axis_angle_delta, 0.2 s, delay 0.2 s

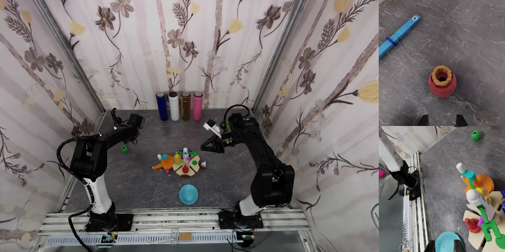R 249 -132 257, -6 90 -42, 82 -19 -54, 17. L 455 314 76, 47 51 -73, 73 -69 -2, 25. Camera -141 -59 877, 64 -1 -77, -2 -100 0

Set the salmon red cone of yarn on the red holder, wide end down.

right position: 0.0 0.0 0.0; rotation: 0.32 0.83 -0.46 0.1
left position: 0.3 0.3 0.8; rotation: 0.38 -0.93 -0.01 1.6; gripper: 2.5
